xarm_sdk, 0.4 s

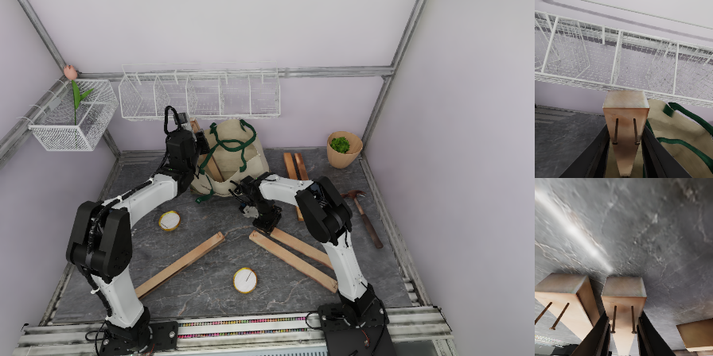R 304 -92 18, -10 -13 -99, 81 -59 0, 31. L 547 143 287, 99 -5 -15, -2 -98 18, 36. Camera -135 -24 855, 63 -7 -77, -10 -99 2
right.set_servo_cartesian([303.6, -91.5, 18.0, -179.8, 9.1, 53.9])
right.set_gripper_position(276)
left.set_servo_cartesian([547.5, 143.4, 286.6, 129.9, -76.6, 48.2])
left.set_gripper_position(319)

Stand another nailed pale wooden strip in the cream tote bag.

right.set_servo_cartesian([303.5, -91.4, 18.0, -179.8, 9.1, 53.9])
right.set_gripper_position(0)
left.set_servo_cartesian([547.2, 143.7, 288.2, 129.1, -76.7, 49.1])
left.set_gripper_position(848)
